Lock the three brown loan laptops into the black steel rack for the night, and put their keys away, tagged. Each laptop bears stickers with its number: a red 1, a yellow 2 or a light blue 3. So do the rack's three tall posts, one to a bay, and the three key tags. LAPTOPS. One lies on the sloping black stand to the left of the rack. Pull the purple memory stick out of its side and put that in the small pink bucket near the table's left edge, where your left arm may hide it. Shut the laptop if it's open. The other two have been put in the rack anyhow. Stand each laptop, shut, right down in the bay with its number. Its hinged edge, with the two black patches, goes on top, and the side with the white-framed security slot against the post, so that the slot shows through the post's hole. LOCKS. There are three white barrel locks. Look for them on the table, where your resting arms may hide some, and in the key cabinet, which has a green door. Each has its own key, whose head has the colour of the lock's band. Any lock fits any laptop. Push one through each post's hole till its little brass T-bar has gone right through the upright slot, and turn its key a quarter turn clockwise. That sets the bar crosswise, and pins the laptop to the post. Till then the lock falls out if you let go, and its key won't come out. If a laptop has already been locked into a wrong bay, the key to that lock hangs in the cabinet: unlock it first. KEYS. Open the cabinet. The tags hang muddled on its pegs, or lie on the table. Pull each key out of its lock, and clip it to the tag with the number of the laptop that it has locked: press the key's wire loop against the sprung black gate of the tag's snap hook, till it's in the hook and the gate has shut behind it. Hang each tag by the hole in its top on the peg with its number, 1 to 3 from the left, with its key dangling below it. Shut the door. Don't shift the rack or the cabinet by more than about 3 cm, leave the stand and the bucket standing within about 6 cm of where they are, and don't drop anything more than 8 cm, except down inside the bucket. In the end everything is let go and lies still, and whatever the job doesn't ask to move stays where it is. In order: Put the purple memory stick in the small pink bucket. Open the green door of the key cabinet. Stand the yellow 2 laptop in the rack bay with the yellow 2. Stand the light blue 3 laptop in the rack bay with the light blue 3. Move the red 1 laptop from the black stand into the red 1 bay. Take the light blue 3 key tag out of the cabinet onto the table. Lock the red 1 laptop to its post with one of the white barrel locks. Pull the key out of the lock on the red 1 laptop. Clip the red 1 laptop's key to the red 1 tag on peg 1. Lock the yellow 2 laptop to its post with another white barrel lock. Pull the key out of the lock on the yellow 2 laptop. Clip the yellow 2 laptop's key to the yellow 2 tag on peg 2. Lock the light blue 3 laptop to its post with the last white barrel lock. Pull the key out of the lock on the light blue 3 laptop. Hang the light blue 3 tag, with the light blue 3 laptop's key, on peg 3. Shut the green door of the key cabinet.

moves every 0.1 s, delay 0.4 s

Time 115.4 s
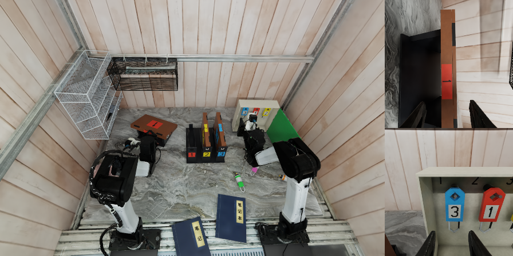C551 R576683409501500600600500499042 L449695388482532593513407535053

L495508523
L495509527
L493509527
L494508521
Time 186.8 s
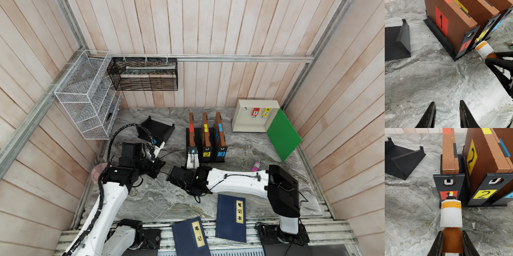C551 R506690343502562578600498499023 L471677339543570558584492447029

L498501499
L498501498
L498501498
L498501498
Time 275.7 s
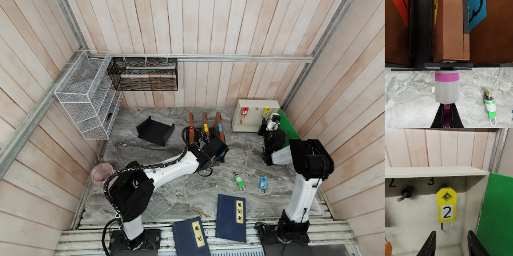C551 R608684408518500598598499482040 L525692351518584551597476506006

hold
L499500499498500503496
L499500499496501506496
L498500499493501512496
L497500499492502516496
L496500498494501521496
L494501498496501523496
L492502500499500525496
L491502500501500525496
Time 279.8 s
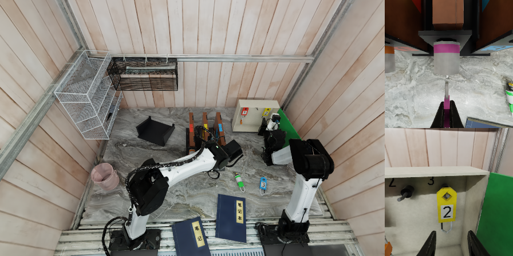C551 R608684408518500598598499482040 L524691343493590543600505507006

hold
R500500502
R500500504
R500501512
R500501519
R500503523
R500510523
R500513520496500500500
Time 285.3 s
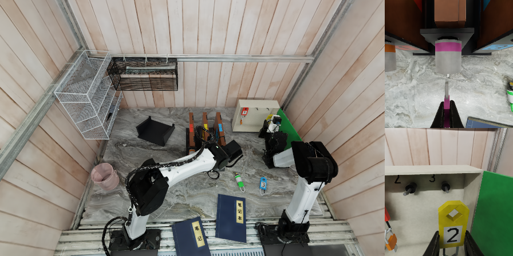C551 R608682404518500598598499482030 L524692343493590543600505507005

hold
R497500498499498500490 L501499501501502500496
R494499497498497500490 L501498501503504500496
R486495492496491501490 L503494502507508500496
R478493488494486502490 L506489504510511499496
R470493484492481502490 L509479508516515498496
R464495482489478503490 L512469512521517496496
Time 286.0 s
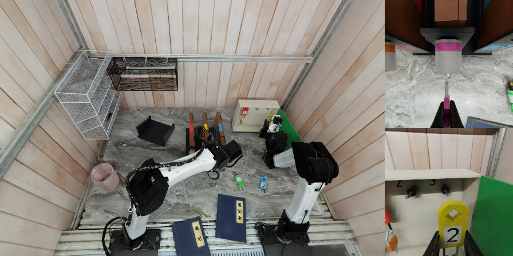C551 R607681404517500598598499483030 L523692343492590542600506506005

R460499480487475504490 L513464514525519495496
R457502478484473504490 L515463516526520495496
R457505478483473504490 L516464516526520495496
R457509477482473504490 L517463517525519495496
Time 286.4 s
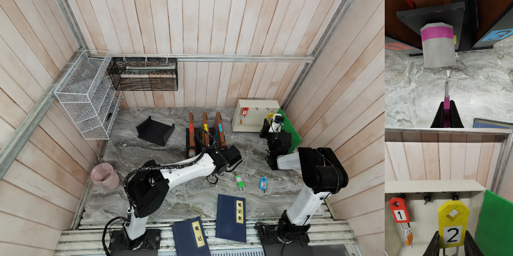C551 R602673399504500600600500496030 L524695341496588548599508493005

R457511477482473504490 L518462517526519494496
R458511477482473504490 L519460517527520494496
R456505476482473504490 L519458516527520493496
R455498475484472504490 L520456516527520493496
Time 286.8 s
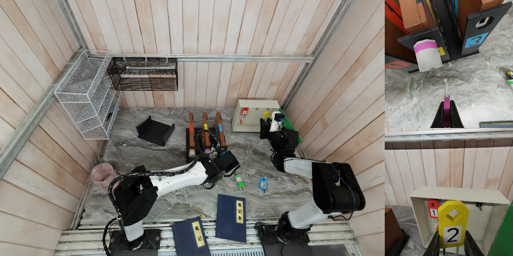C551 R591666392480506598598502519030 L526691342508578562596511474006

R465497482488479504490 L519458514522514492496
R466498481488479503490 L518457513522514492496
R465500480486478503490 L518457512522515491496
R460494476486474503490 L517457511524518492496
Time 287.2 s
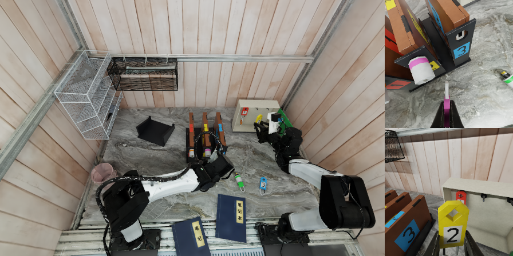C551 R580665385458517589591508541030 L528689344522567571589517457006

R457488473487472503490 L520454510525520491496
R467493478489478502490 L518455511520515490496
R468497476489479502490 L518453510521516489496
R467498474488478502490 L518451509521517489496
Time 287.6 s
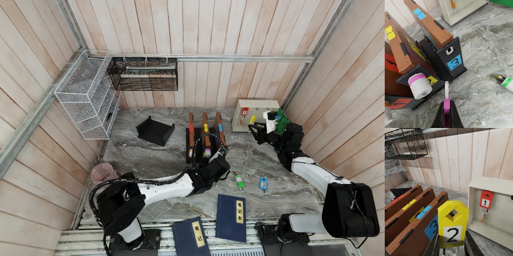C551 R571662380441522578581515557030 L531686345533556576581525447006

R465494473488476503490 L517451508524520489496
R465489474489476503490 L518449508525521489496
R473494479490481502490 L519446507527523489496
R479502483489485501490 L520443506528524489496
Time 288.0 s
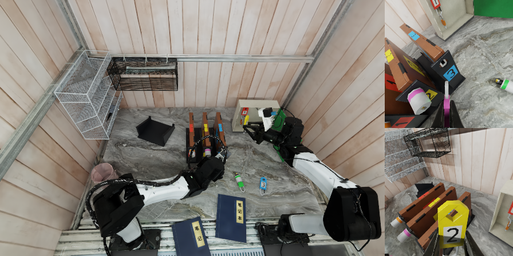C551 R562658375427526563568521570030 L533684347545546576572532438006

R487510488490489500490 L519444504528524489496
R492512493491492500490 L519447502528524489496
R494512496492494500490 L518451501528524490496
R495510497493495500490 L518455500528524491496
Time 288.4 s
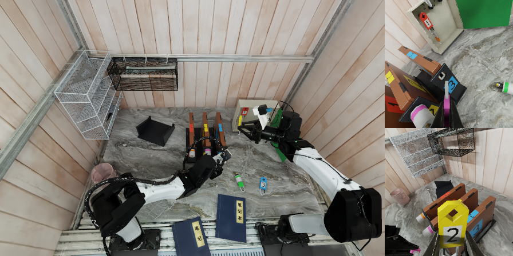C551 R554652369417526549555525580030 L536680349560534572560541431006

R495508498494496500490 L517455499528524492496
R495507499495496500490 L516454497528525492496
R496506499496497500490 L515452496528525491496
R497505498497498500490 L515449497529524491496
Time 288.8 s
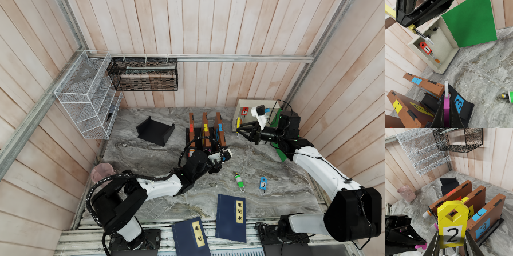C551 R553653368415527545552528581030 L539674351574520564547552429005

R498502498 L516446497530525490496
L516445497531525490496
L511451496526519490496
L509455494524518491496
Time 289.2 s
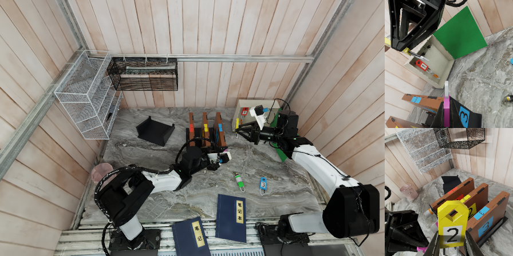C551 R553655368414529542550531581030 L542673352586513549532563429005

L508458493523517492496
L508458496523517492496
L506460498523516492496
L505462497522516493496
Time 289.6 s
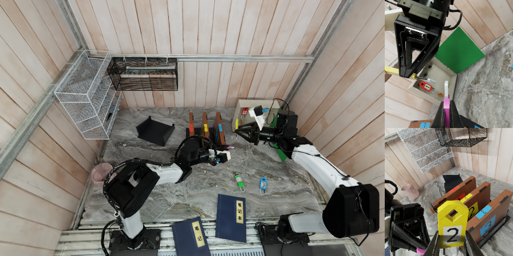C551 R552654367414529541549531581030 L545667352594503534521573435005

L504466496519512494496
L502469496517510494496
L502472496515509494496
L501474499513507494496
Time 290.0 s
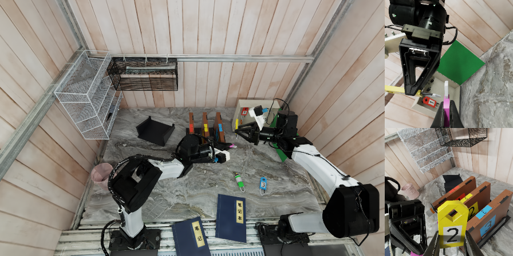C551 R552654367414529541549531581030 L548663353598498520513580442006

L499475500511504494496
L498475500510503494496
L498475500509502494496
L498476501509502494496
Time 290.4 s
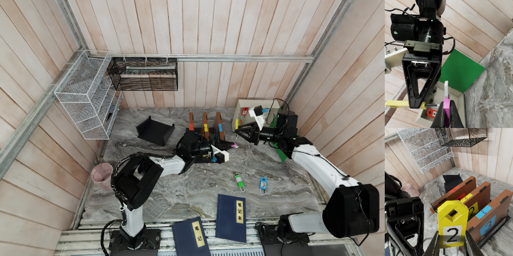C551 R552654367414529541549531581030 L549661352599496511509584447005

L498476501509501494496
L499479501508501495496
L499485500505500497496
L499491500503500498496
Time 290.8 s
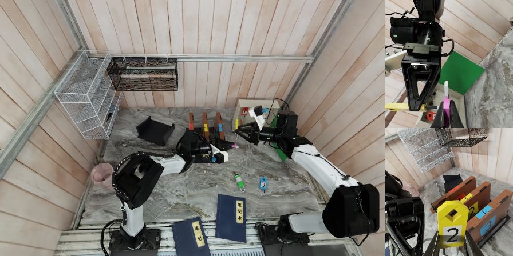C551 R552654367414529541549531581030 L549660351599495509509585448005

L499496500
L499497500
hold
hold
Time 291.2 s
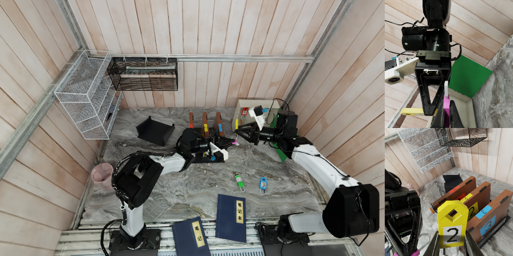C551 R552654367414529541549531581030 L549655352599491508512588454005

hold
L503498500
L506496500
L512492500
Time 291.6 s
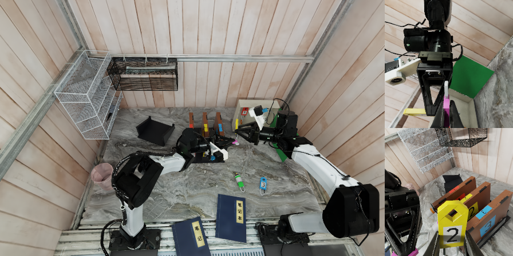C551 R552654367414529541549531581030 L549655352599490508512588454005

L516491500
L518496501
L518503501497499502496
L514510505496499503496
L511516509495498503496
L509520511495498504496
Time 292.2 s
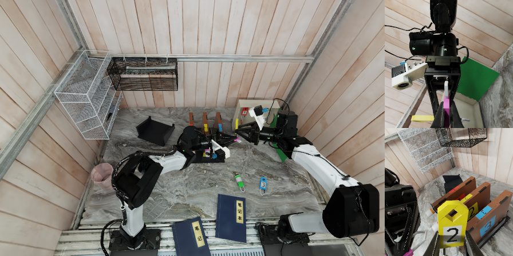C551 R552654367414529541549531581030 L551649352599487507514589457005

L508521511495498504496
L507519511495498503496
L507517510496499503496
L507517510496499503496
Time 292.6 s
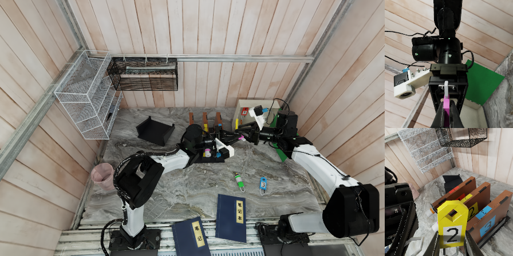C551 R552654367414529541549531581030 L554649353599487506514589458005

L508517509496499502496
R498500497 L508518509496499503496
R497500496499497501490 L507519510496499503496
R496499495499497502490 L507519510496499503496
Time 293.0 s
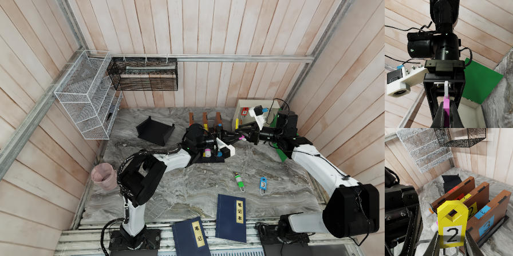C551 R553655368415530543551530581030 L555650354599488507514589457005

R495499494499496502490 L507520511496499503496
R495498494499496502490 L507520511495498503496
R494499493499496502490 L507520511495498503496
R493499492499496502490 L506520511495497503496
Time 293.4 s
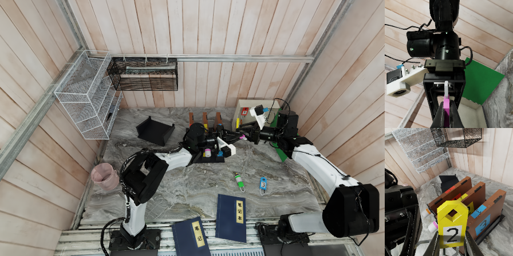C551 R554655369416530544553530580030 L556650355599488506514590458005

R493498492499495502490 L506519510495497503496
R492498491499495502490 L506520510494497503496
R492499491499495502490 L506520509494497503496
R492499491499495502490 L506520509494497503496
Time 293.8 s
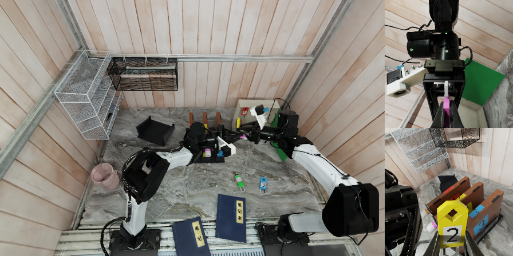C551 R554655370416530545553529579030 L557650356599487504514590458005

R492499491499495502490 L505520509494497504496
R492499490498495502490 L506520509494497504496
R492499490498495502490 L506520509494497504496
R492499490498495502490 L506520509494497504496
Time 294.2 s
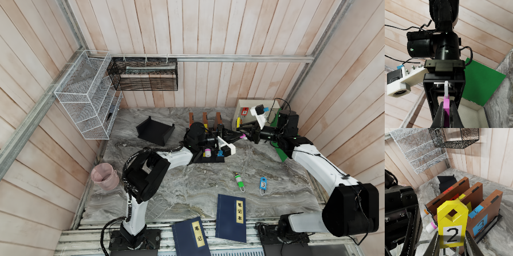C551 R554655370416530546554529579030 L557650356599487504514590459005

R492499490498495502490 L506520509494497504496
R492499490498495502490 L506521509494497504496
R492499490498495502490 L506522509494497504496
R492499490498495502490 L507523509494497504496
R492499490498495502490 L507524509494497504496
R492499490499495502490 L507525509494497504496
R492499490498495502490 L507526509493497504496
R492498490498494502490 L507526509493497504496
R492498490498494502490 L506526509493497504496
R492498490498494502490 L506526509493497505496
R492498489498494502490 L506525509492497505496
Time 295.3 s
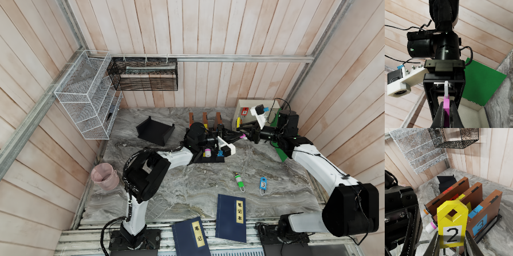C551 R555655370416530546554529579030 L557650356599486504515590460005

R492497489499494502490 L506525509492497505496
R491497489499494502490 L506525509492497505496
R491497489499494502490 L506525509492497505496
R492497489499494502490 L506525509492497505496
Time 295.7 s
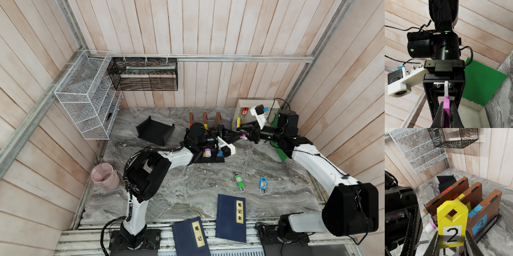C551 R555655370417530546554529579030 L557651356599486504515590460005

R492497489499494502490 L506525509492497505496
R492497489499494502490 L506525509492497505496
R491497489499494502490 L506526508492497505496
R491497489499494502490 L506527507492497505496
R492497489499494502490 L506529505492497505496
R492497489499494502490 L506531504492497505496
R491497489499494502490 L504533503492496505496
R491497489499494502490 L504536501492496505496
R492497489499494502490 L504535501492496505496
R493497490499495502490 L504537501491497506496
R494496492500495502490 L504538500491497506496
R495496493500496502490 L505538500490497506496
R496496494500497502490 L505539500490497507496
R497496496 L506540501489497508496
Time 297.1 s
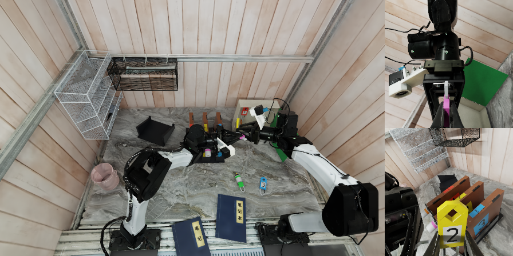C551 R554656369416531545553530579030 L556651355599484504516591462005

R497497497 L506540502488497508496
R498497497 L506540502487497508496
R498497498 L507540503487497508496
R499497498 L507539503487497509496
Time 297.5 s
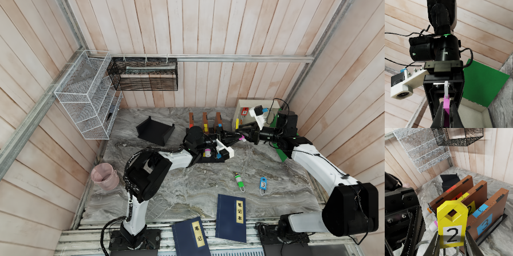C551 R553656368415530543551531580030 L555651354598482504518592464005

R499497498 L507539504487497509496
R499497498 L507539504486497509496
R499497498 L507539504486497509496
R499497498 L507540504486497509496
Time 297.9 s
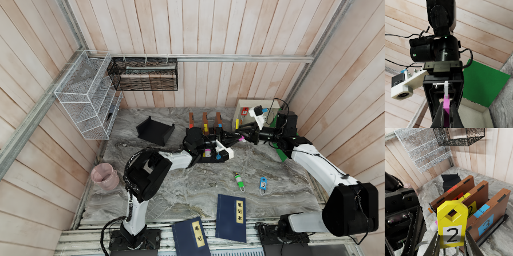C551 R553655368414530542550532580030 L555651354598482504518592465005

R499497498 L507538505487497509496
R499497498 L507536505487497509496
R499497498 L506533507487497509496
R499497498 L506530508487497509496
R499497498 L506526510487497509496
R499497498 L505523511487497509496
R499497498 L505520512487497509496
R499497498 L504517513487497508496
R498497498 L504514513488496507496
R498497498 L504512514489496507496
R498498497 L503509514489496506496
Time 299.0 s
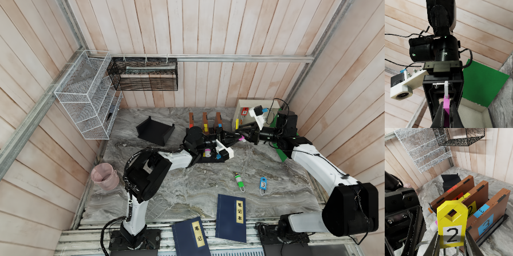C551 R553655368414530542551532580029 L555651354599483503517592463005

R498498497 L503506514490495505496
R497499496 L501505511491495505496
R497499496 L499503509491494504496
R497499496 L498500505492494503496
